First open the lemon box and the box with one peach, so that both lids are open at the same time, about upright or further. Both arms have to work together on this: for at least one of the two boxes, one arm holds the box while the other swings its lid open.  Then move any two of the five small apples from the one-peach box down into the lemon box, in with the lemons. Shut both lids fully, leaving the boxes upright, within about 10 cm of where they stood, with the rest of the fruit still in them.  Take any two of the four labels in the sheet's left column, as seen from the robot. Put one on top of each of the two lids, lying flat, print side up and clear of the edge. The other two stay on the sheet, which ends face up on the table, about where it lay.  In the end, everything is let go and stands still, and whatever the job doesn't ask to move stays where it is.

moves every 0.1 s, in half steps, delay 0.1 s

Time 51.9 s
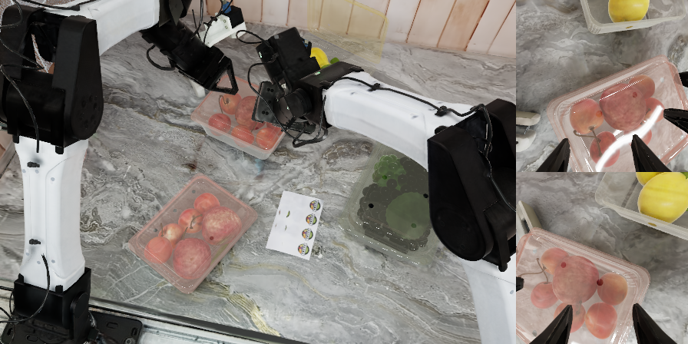C557 R510657383484580558597525492059 L484657399554584510559470425056

R487460498525496491500 L510494498518502486500
R489456498529496490500 L508492500522502485500
R518458496527502482500 L485502519527496493500
R552460506528512476500 L459508539534486497500
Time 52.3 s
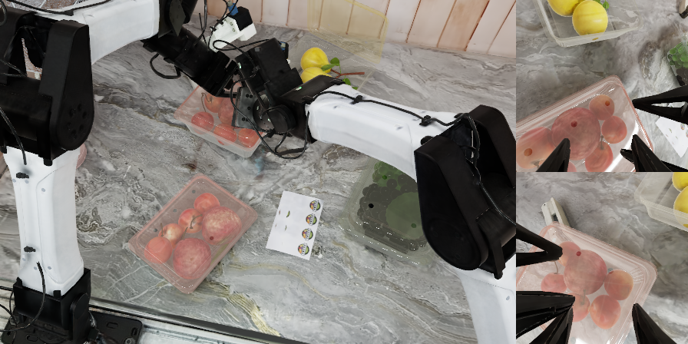C557 R499656380477574563596527504059 L491653392565576508550465421056

R568450515531520473500 L452510544537484501500
R573446518535522473500 L448510547537482501500
R575442520537524472500 L448508547537480501500
R573442518537524472500 L448510547537480501500
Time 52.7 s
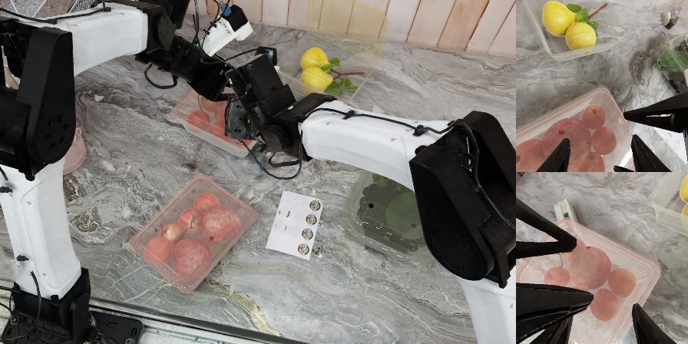C557 R497655379478567570597522510059 L492650390572568515546470416056

R573442516537524472500 L446512547539478500500
R570440515537526472500 L445512550539476500500
R570438513538526474500 L445510550539476500500
R568434513540526474500 L445508552539474500500
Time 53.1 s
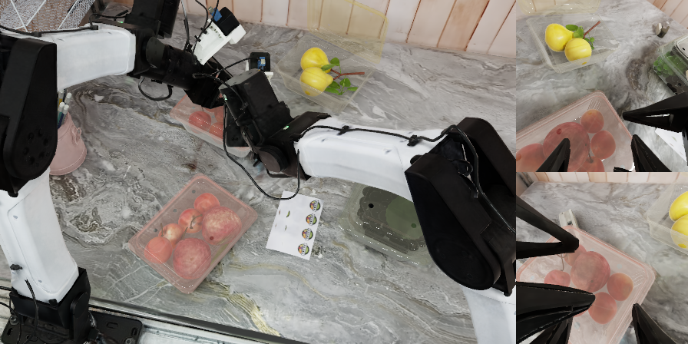C557 R497654377482559579598512513059 L491648388577559523543477413056

R570434513540526476500 L445506552538474498500
R570436513538526476500 L445506550538474498500
R570436513536526476500 L445506550536472499500
R567438511535526479500 L447508549535472499500
